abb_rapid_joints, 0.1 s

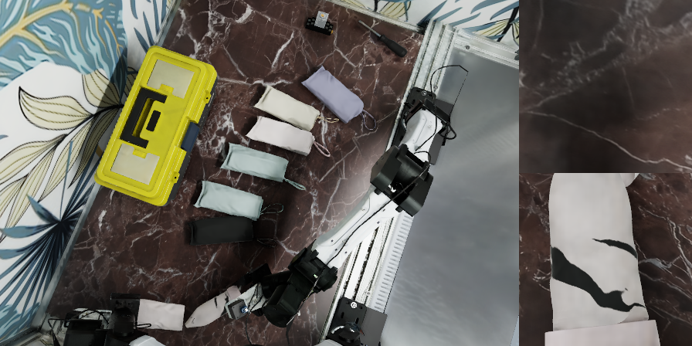R joints 69 143 113 -12 21 15, 283 280 60, 58 53 -62, 69 -73 2, 52. L joints 12 140 122 -50 -2 -2, 549 427 41, 34 10 -93, 24 -97 -2, 66. Camera 312 72 909, 4 -11 -99, -94 -35 0
T_ROB_R: MoveAbsJ [69.4,142.7,113.4,-12.3,21.3,15.3], vmax, fine, tool0;
T_ROB_R: g_MoveTo 52.5;
T_ROB_L: MoveAbsJ [12.0,140.0,122.2,-50.3,-1.5,-1.8], vmax, fine, tool0;
T_ROB_L: g_MoveTo 65.8;

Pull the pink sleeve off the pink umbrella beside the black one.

T_ROB_R: MoveAbsJ [67.9,150.7,124.4,-13.2,12.0,8.1], vmax, fine, tool0;
T_ROB_R: g_MoveTo 12.1;
T_ROB_L: MoveAbsJ [13.2,142.6,122.8,-47.1,2.4,6.3], vmax, fine, tool0;
T_ROB_L: g_MoveTo 25.2;
